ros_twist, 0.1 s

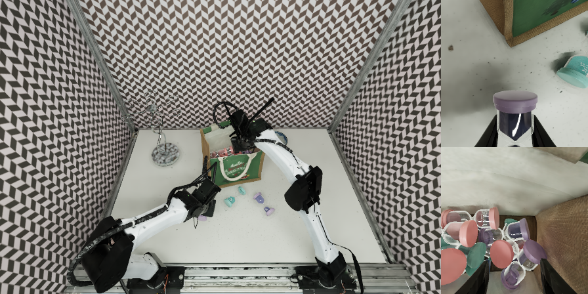R 480 -26 165, 47 3 -88, 26 -96 10, 52. L 245 135 67, 42 -9 -90, -22 -97 -1, 35. Camera -112 62 883, 63 1 -77, 0 -100 -1

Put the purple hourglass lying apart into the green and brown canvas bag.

right_twist: {linear: {x: -0.143, y: -0.067, z: 0.161}, angular: {x: 0.12, y: -0.16, z: 0.10}}
right_gripper: {position: 0.052}
left_twist: {linear: {x: 0.042, y: -0.045, z: 0.222}, angular: {x: -0.16, y: -0.19, z: -0.41}}
left_gripper: {position: 0.018}
